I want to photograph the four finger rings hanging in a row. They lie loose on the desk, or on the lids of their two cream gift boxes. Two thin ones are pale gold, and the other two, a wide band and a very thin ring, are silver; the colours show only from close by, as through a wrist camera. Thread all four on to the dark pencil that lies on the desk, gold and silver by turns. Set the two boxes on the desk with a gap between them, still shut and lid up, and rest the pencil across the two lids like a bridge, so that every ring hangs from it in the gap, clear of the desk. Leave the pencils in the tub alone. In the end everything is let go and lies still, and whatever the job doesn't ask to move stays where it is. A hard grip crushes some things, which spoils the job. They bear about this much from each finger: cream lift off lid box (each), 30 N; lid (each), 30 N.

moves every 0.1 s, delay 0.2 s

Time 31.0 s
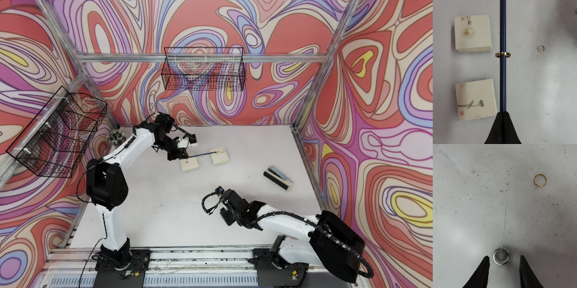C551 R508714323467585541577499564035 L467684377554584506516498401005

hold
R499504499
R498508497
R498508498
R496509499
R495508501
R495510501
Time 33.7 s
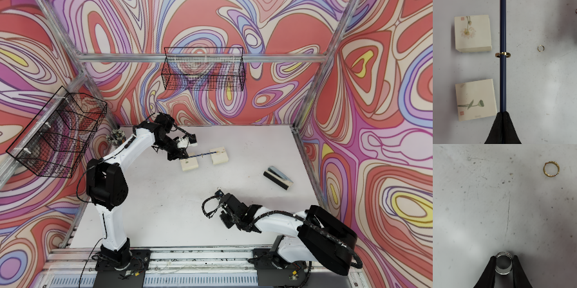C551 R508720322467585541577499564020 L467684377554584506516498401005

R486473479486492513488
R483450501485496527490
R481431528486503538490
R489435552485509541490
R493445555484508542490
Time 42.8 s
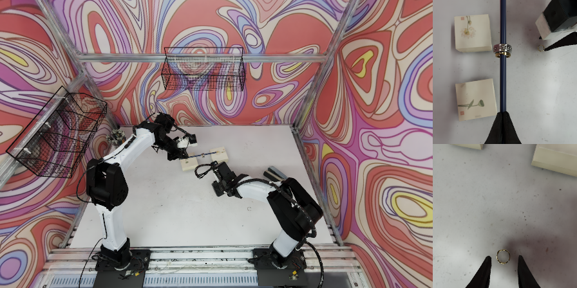C551 R501713354474585546587499550031 L466684377553584507516498401005

R502501498
R501501498
R501500498
hold
hold
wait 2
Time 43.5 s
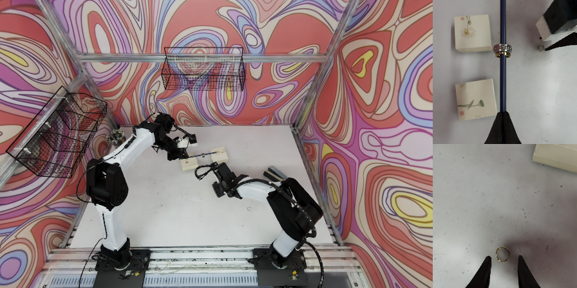C551 R502714353475585546587498550031 L467684377553584506516498401005

hold
R499504501
R499508501
R498511501
R497512502
R496511503500501502500
R496510504
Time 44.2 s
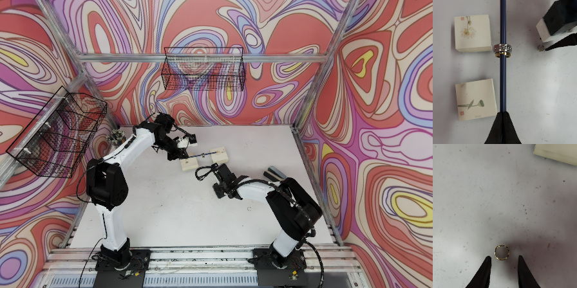C551 R502716352476586545587498550031 L467684377553584506516498401005

R496509504
R496508504
R497506503
R496504503
R497502503
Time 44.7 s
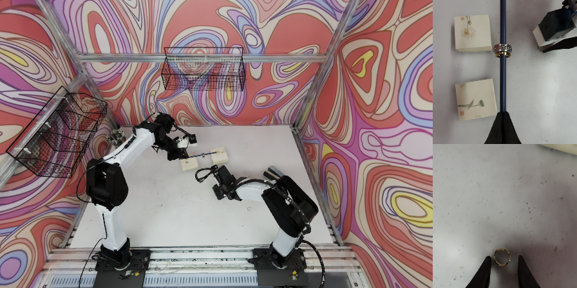C551 R502719352476586545586498550031 L467684377553584506516498401005

R497502503
R497503502
R497503502
R498502502
R498501501
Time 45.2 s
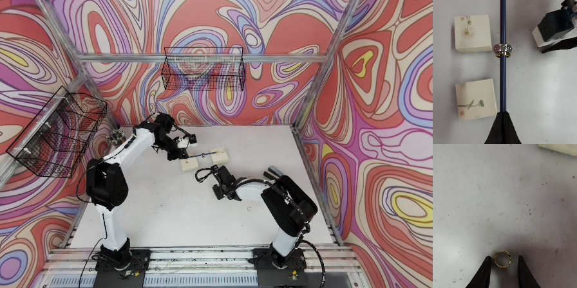C551 R502720353476586545586498550031 L467684377553584506516498401005

hold
hold
hold
hold
R500501499500499500477
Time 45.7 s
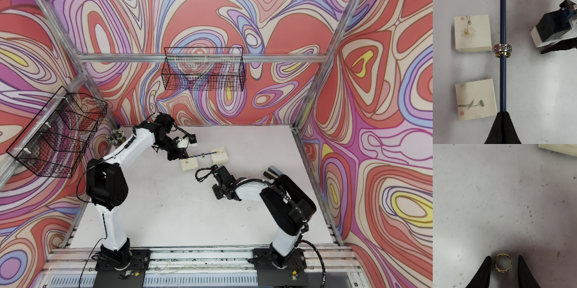C551 R501720353475585546587499549031 L467684377553584506516498401005

R500502500500500500477
R500505494497499500489
R500507488493499500491
R494491485490498509491
R487475484487497517491
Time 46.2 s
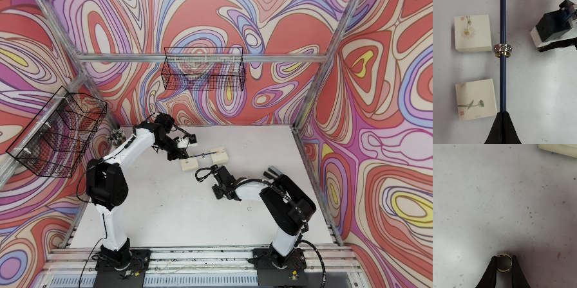C551 R501720353475585546587499549018 L467684377553584506516498401005

R488455496486500529490
R492436514488504538490
R498432530489507542490
R499437534489507544490
R500444533488506544490
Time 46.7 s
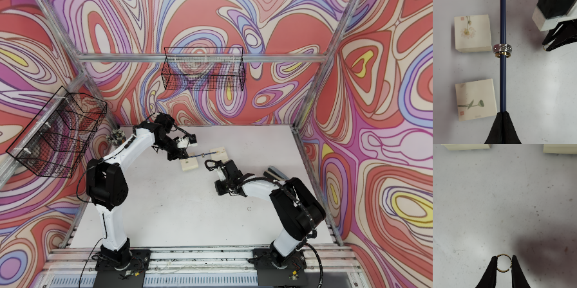C551 R500711354454581536585529544018 L467684377553584506516498401005

R501447533489505544490
R502446537490505544490
R503445539491505545490
R506441540492505545490
R508436541494505545490
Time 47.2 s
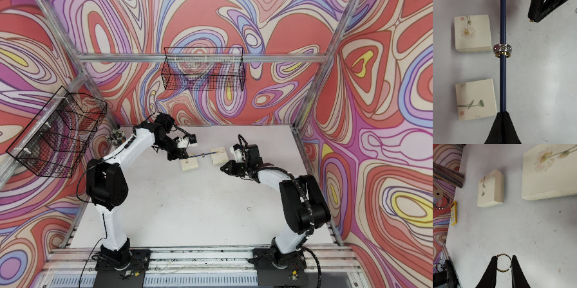C551 R506695369425556536564573522018 L467684377553584506516498401005

R511443540495507541490
R514451539496508537490
R497468523496505529490
R482481507496502522490
R473487494498499514490
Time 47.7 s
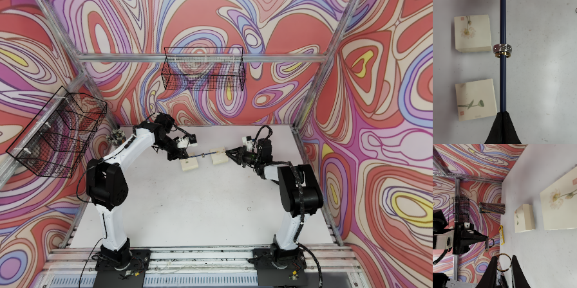C551 R511684384412521543524597501018 L467684377553584506516498401005

R471490489500497508490
R483489495502499505490
R495491501503502502490
R501494504503503501490
R502497504503503500490
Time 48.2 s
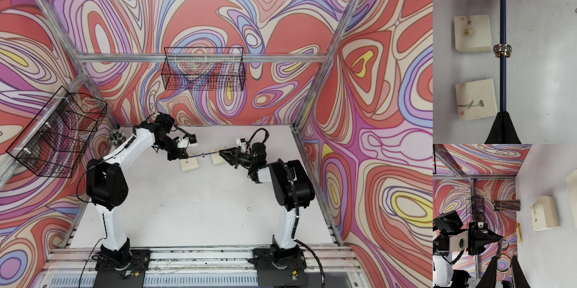C551 R503682382409510539509599496018 L467684377553584506516498401005

R502496503503502500490
R501496503503502500490
R501497503
R501498502
hold
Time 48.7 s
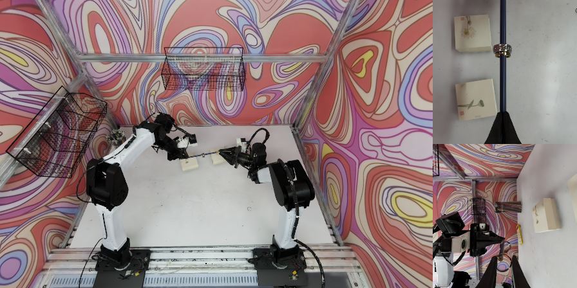C551 R503681383409509541508600497018 L467684377553584506516498401005

hold
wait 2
R496500498500499500490
R493500496500498500490
R491500495
R490500494500497500490
